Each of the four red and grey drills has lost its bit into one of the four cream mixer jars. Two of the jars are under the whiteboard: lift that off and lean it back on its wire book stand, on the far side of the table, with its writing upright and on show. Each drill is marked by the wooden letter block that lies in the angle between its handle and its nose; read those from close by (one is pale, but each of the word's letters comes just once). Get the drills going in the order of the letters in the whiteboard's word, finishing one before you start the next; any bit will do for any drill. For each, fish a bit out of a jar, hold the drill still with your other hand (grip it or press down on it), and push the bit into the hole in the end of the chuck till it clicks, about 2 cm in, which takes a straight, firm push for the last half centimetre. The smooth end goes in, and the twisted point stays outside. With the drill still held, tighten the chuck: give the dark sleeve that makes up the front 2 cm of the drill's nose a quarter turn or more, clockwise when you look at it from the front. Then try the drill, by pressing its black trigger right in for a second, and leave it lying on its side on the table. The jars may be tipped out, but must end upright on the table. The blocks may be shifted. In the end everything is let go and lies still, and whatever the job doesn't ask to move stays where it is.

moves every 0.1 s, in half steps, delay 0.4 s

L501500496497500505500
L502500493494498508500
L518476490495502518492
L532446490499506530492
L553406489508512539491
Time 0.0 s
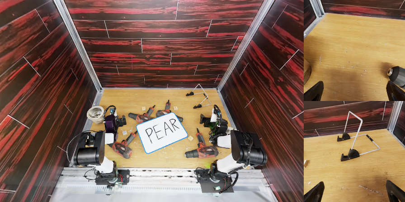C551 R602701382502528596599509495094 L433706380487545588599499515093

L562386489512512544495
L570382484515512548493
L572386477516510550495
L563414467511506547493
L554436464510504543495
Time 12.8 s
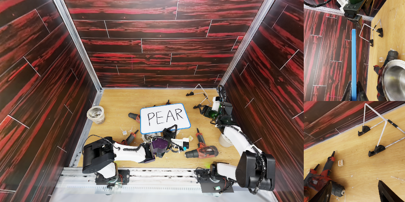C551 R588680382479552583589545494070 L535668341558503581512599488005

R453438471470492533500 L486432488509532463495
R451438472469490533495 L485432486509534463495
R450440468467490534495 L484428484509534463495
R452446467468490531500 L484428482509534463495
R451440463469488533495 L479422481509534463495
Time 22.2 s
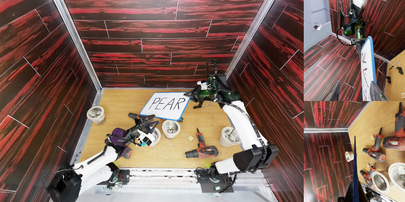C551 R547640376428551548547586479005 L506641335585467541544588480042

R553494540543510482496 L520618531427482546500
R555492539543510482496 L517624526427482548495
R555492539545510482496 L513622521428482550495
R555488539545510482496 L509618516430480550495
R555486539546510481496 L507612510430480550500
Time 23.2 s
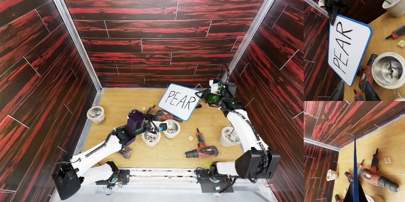C551 R568649387446541573566575506005 L516658347577530556518574436030

R557472534550512478496 L488604483435480552495
R557470534552514477496 L487602479435478554500
R560470536552514477496 L483600474435478554500
R562472537551514475496 L481598473435478554500
R565474538551514475496 L476598470435478554500
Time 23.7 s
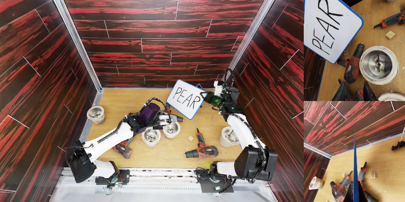C551 R578653392455532583576563517005 L522665351563560549511556418024

R568484541548514474496 L473598467434478557493
R567490539548514474496 L473600462434478557493
R564494536543514476496 L472596459439480553500
R556492530539512479496 L469592455444482549500
R546486525534510483496 L466580452451486543500
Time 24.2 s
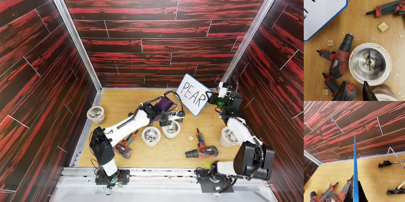C551 R589654397464517592585547525005 L528672354544582535510534407022

R533480519529508486496 L466566454457488537500
R526484515522506491496 L467556456464490531500
R523488514517506495496 L468552460469492527500
R523496512513506496496 L471550463472494524500
R523502512510506499496 L474550464474494523500
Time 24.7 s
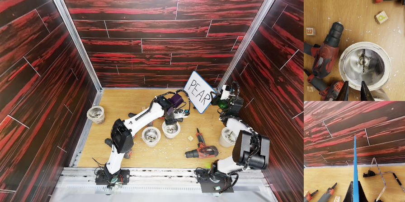C551 R600660402472506596591532525005 L532682356526594520514516402017

R523504512508506499496 L477550467474496523500
R523502512508506499496 L477548467474496523500
R523502512508508499496 L477548467474496523500
R520498510508506499496 L472546465476496522500
R516496510508506499496 L469544462476496522500
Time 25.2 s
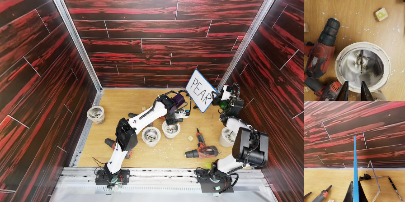C551 R603661403472503596593527526005 L533684356522596515516512402017

R513492508506506500496 L467542462478496522500
R513490508506506500496 L467540462478496522500
R513490508506506500496 L468540464477496520500
R513490508506506500496 L468540464477496520500
R511492507506506500496 L471536467479496519500
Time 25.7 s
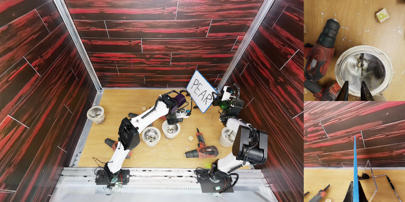C551 R604663403473503596593527525005 L534685357521597514516511402017

R510492505504504501496 L474528472484498516500
R509492503504504501496 L478514478489498512500
R508492504 L485504486494500506500
R505494503 L489500491
R501498502 L494500495
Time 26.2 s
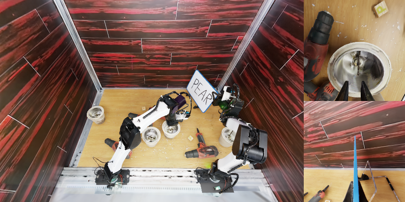C551 R604663404473501596593526525005 L532689354516598508517505402017

R501498502
hold
hold
hold
hold
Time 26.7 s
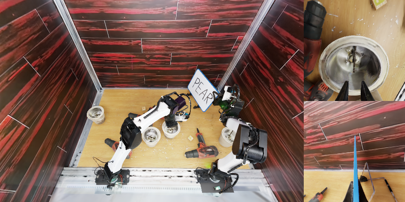C551 R606662404475500597594525524005 L530690352513599505518502402017

L501496502
L501496502
R500496500
R500496500501500502496
R505502503502498506496
R511508503501498510496
R518518503500498513496
R521522502500498513496
R519524500500498513496
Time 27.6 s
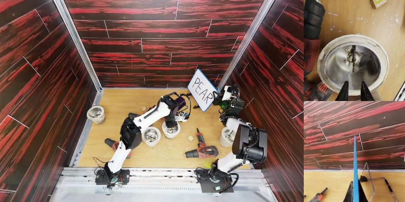C551 R606662405475500597593526524005 L530691352512599504518502402017

R519526500500496513496
R516528499500496513496
R514530498498496513496
R510528497499496511496
R505528496499496509496
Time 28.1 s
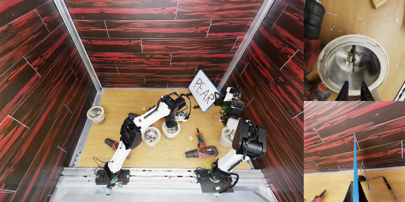C551 R610665406477499597592533522005 L530691352512599504518502402017

R501528496498496507496
R500532494497496505496
R500534494496496508496
R502536493494496508496
R499530492494496508496
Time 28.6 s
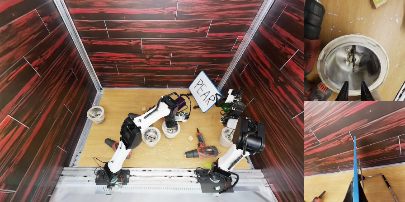C551 R615671407478498597589539521005 L530691352512599504518502402017

R499528492492496509496
R501526491493496511496
R504528492493496511496
R507532496494498513496
R505530496493498511496
